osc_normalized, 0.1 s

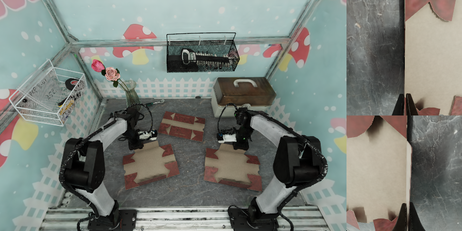R 309 -294 64, -8 0 -100, 98 -21 -8, 1. L 319 218 63, 0 -17 -99, -96 -26 4, 2. Camera -52 41 797, 62 0 -78, -1 -100 0

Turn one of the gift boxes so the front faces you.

[0.004, -0.057, -0.004, -0.006, 0.000, -0.073, 1.00, -0.013, 0.018, -0.003, 0.002, -0.003, 0.081, 1.00]
